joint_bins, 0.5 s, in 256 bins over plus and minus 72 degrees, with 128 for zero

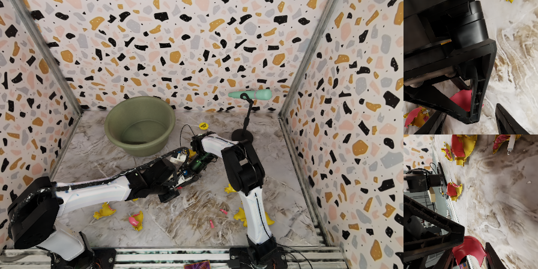R joints 28 126 90 -70 -58 -24, 252 -12 76, -53 68 -51, 38 -35 -86, 36. L joints -53 89 54 -21 -4 17, 239 4 86, 40 -40 -83, -88 -42 -22, 58. Camera -161 -72 876, 65 -4 -76, -2 -100 3

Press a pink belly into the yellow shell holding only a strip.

128 128 128 128 128 128 0 128 128 128 128 128 128 160
